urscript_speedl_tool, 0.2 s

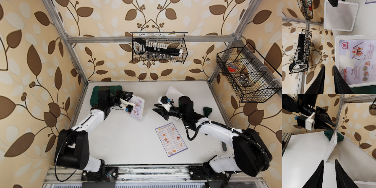R 78 666 438, -87 26 41, 40 -8 91, 27. L -73 645 519, 77 28 57, -16 95 -25, 21. Camera 885, -1 77 63, 100 1 0

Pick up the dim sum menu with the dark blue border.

speedl(in_tool([-0.096, -0.059, -0.068, 0.32, -0.35, -0.18]), a=5) # right
rq_move(183) # right
speedl(in_tool([0.075, 0.056, 0.011, -0.18, 0.03, -0.45]), a=5) # left
rq_move(185) # left
